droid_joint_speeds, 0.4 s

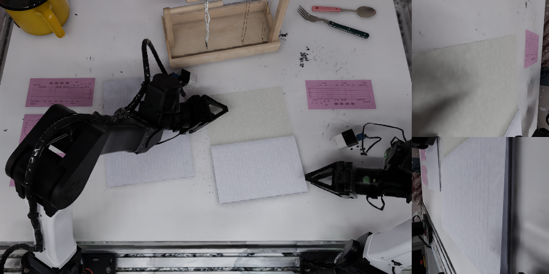R joints -28 100 34 -52 -59 -39, 194 -245 39, 17 87 -46, 4 -47 -88, 49. L joints -31 118 55 27 34 -57, 364 -24 32, 29 -82 -50, 0 -52 85, 49. Camera -4 -1 852, 35 1 -94, 0 -100 -1

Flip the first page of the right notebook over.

[0.06, -0.01, -0.01, 0.00, -0.01, 0.00, 0.45, 0.00, 0.00, 0.00, 0.00, 0.00, 0.00, 0.45]
